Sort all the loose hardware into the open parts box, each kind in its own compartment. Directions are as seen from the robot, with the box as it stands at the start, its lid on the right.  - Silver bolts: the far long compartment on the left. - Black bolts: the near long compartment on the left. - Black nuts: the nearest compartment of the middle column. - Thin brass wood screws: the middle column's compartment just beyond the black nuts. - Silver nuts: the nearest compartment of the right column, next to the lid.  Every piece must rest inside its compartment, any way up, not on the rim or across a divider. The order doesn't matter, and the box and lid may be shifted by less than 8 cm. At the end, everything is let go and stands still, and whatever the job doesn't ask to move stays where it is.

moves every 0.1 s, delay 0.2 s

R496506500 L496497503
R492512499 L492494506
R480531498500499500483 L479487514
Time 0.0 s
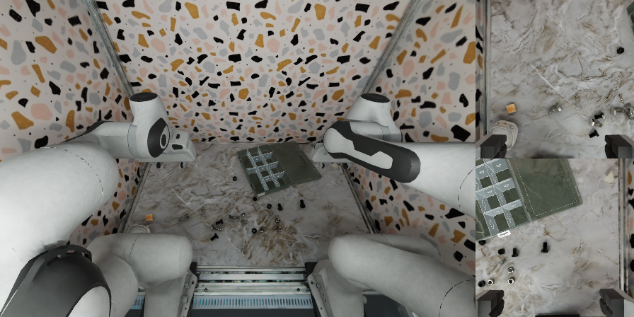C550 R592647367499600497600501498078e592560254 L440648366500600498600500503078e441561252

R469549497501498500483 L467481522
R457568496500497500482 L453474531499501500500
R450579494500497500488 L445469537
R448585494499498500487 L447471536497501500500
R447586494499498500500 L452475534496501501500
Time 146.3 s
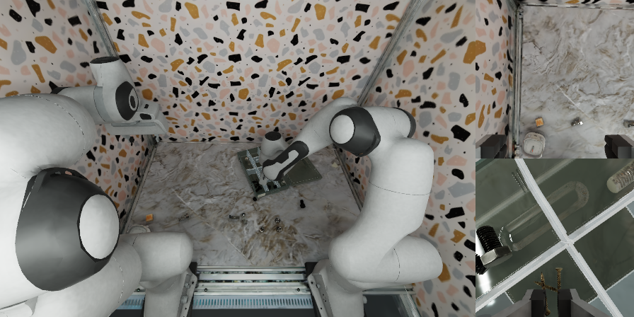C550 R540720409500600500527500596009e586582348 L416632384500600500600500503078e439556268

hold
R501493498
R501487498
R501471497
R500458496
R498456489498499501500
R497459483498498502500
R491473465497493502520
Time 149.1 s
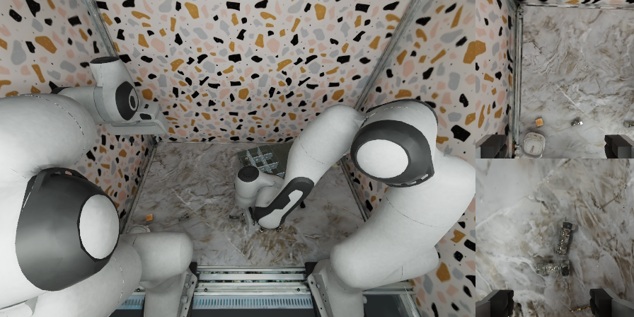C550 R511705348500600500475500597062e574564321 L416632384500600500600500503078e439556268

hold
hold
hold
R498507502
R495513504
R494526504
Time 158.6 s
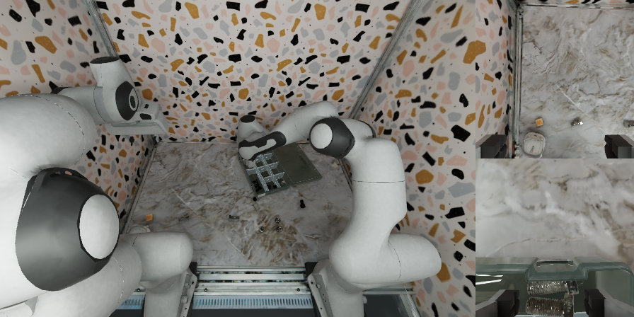C550 R514717433500600499467501594053e579600359 L416632384500600500600500503078e439556268

R500488499
R500474499
R500463498
R499464486499506500500
R498469474497513500500
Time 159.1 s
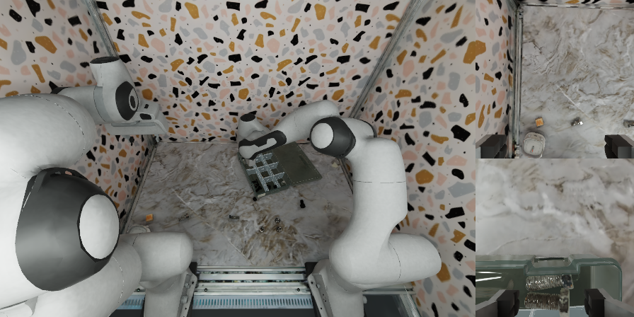C550 R513711434500600502468498595053e579597357 L416632384500600500600500503078e439556268

R496481451496526500505
R494490433496537500505
R491495416497546501508
R491496407498552500505
R493495403499555500500
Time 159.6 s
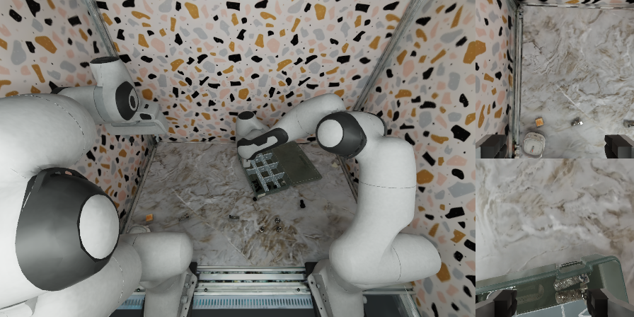C550 R509706417500600500507500600060e576586348 L416632384500600500600500503078e439556268

R495492403499557499500
R496491404500558499500
R496491405500558499500
R495492406500558500500
R495493407500558500500
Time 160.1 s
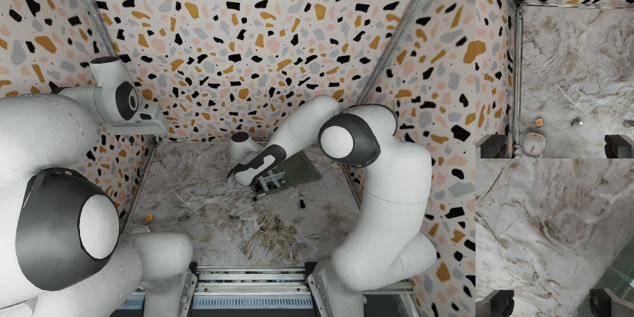C550 R503706381500600499572500569061e569574334 L416632384500600500600500503078e439556268

R496494417500552500500
R496495426500547499500
R499497447500535500500
R500501463500526500500
R502502481500515500500
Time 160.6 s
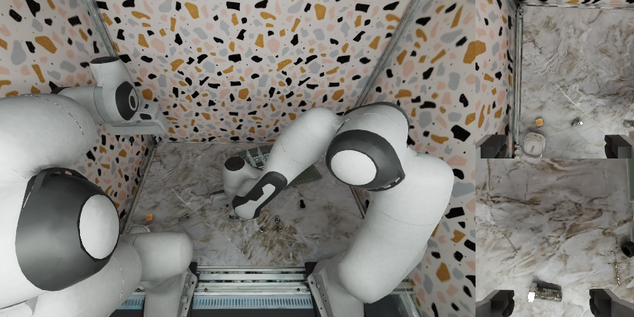C550 R499705354500600500598500519061e564567321 L416632384500600500600500503078e439556268

R503502492499508500500
R502501498499504500500
hold
hold
R499500497
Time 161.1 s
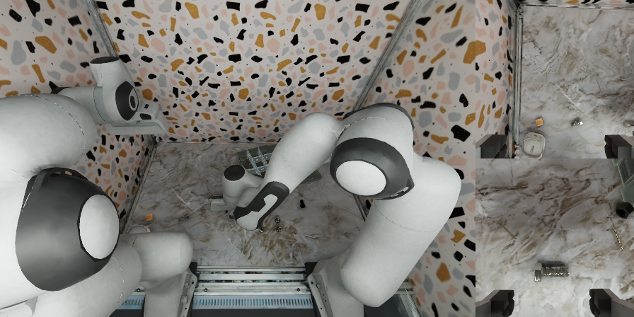C550 R499706350500600501600500506061e563566317 L416632384500600500600500503078e439556268

R499500497
R499500497
R500500498
hold
hold
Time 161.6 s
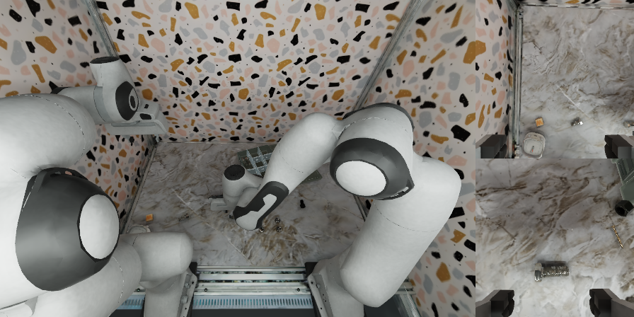C550 R499706349500600500600500505061e563566317 L416632384500600500600500503078e439556268

hold
R497506501
R494512503
R493526503500498500500
R492539504
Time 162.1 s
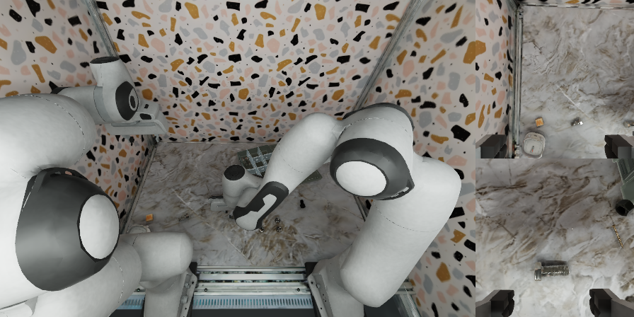C550 R499706349500600500600500505061e562567317 L416632384500600500600500503078e439556268

R493548505
R493552506
R493546506
R493540506
R494530506
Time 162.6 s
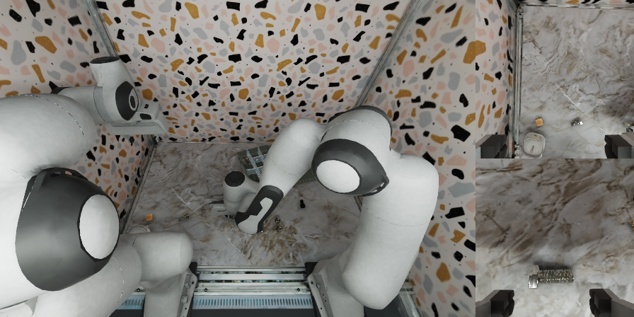C550 R499717348500600499600500507061e556571321 L416632384500600500600500503078e439556268

R495522505
R496515504
R498510503
R498508504
R498508504
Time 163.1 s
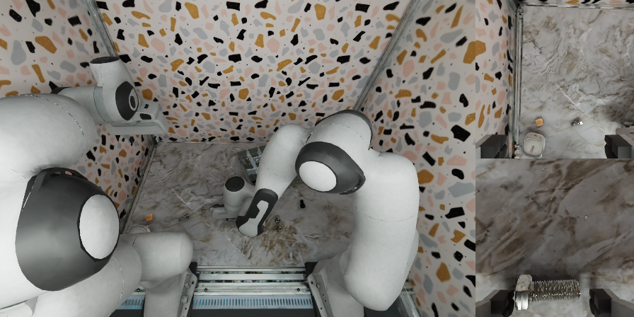C550 R500722348500600499600500507061e552576325 L416632384500600500600500503078e439556268

R498508504
R498508504
R497508504
R497508503
R497507503
R497505502
R497503502
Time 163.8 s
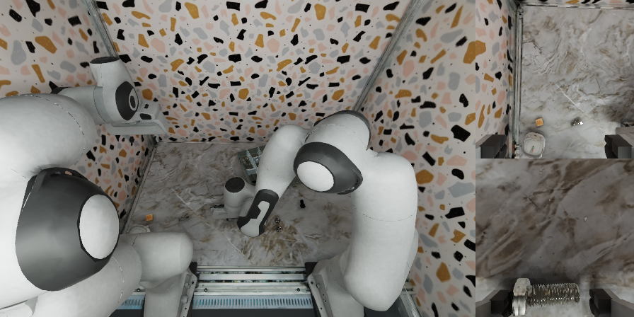C550 R500724349500600500600500507061e551577325 L416632384500600500600500503078e439556268

R498500501
hold
hold
R501498499
R501498499
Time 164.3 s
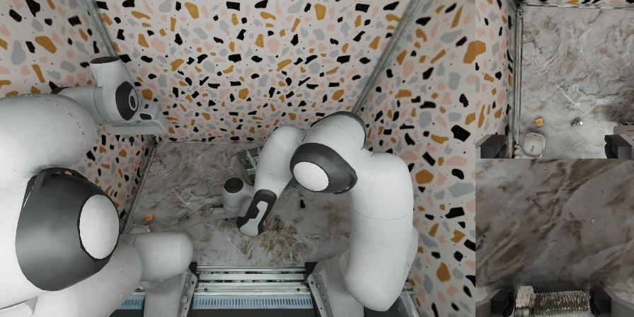C550 R499725349500600500600500507055e550578326 L416632384500600500600500503078e439556268

R501498499
R501498499
R501498499
R501498499
R501499499
R501498499
R501499499
R501499499
R502499500
R502499500
R502499500
R502499500500500500477
R502499500500500500477
R502499500500500500490
R501498500500500500490
R501498500500500500490
R501492502500499500490
R501486504500497500490
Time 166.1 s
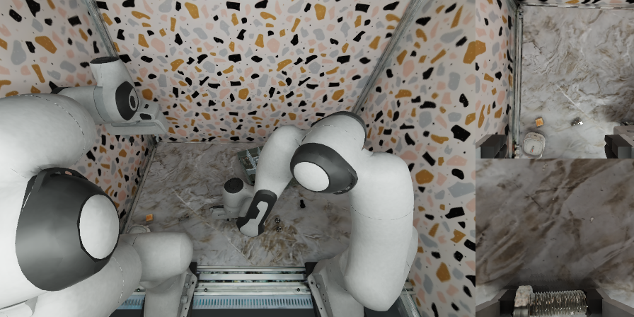C550 R499724349500600500600500507050e552577326 L416632384500600500600500503078e439556268

R505469519500488500490
R509453532499478500490
R515448554499464499490
R514459548500470499490
R515464556499464500490
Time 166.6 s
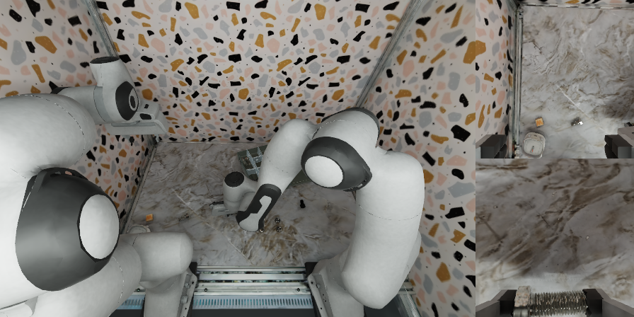C550 R500714356500600500597500525050e558573326 L416632384500600500600500503078e439556268

R508479537498472500490
R507487550497462500490
R509492565497452499490
R512496581497443500490
R513502593497439500490
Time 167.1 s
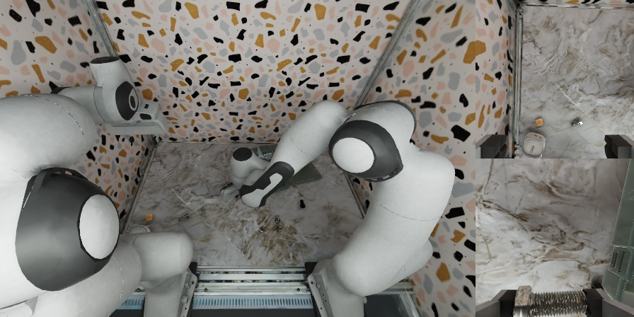C550 R509703378501600502571497570050e572570330 L416632384500600500600500503078e439556268

R512508597496438500490
R510512597496437501490
R506514590495441501490
R503514583495445502490
R499513566495457502490
